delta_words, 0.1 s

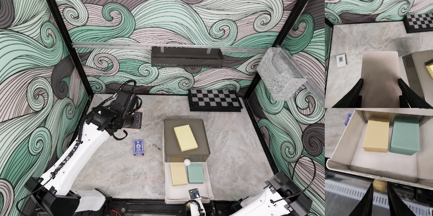R 131 765 138, -16 74 65, 97 2 23, 28. L -115 587 445, 12 78 61, 99 -5 -13, 58. Camera 877, 2 75 66, 100 -2 0

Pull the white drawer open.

R right 3 down 4 near 6 tipnear 1 cw 1 tipright 1 close 5 L close 5
